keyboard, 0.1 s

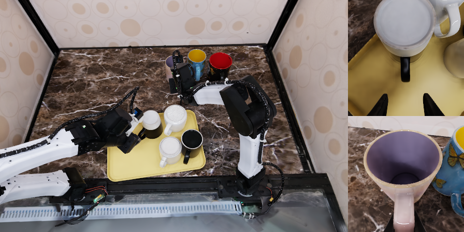R 13 740 624, -16 57 81, 98 0 20, 17. L -158 732 338, 33 85 41, 76 1 -65, 45. Camera 821, -1 86 51, 100 1 0

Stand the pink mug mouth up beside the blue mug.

R> x17 L> d1 f13 w2
